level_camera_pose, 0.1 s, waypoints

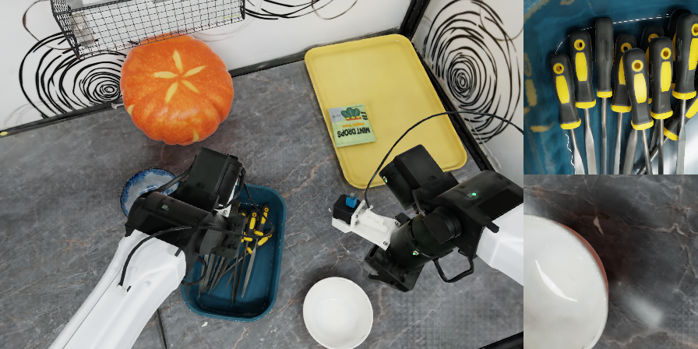R 177 633 134, -29 95 -11, 58 26 77, 25. L -75 641 201, 7 96 28, 96 0 -27, 2. Camera 754, 0 90 43, 100 0 0
R544658284471595489558526577025 L481660300507596528596500473002

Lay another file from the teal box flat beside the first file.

R544658284471595489559527576026 L480669299508596527596500472006
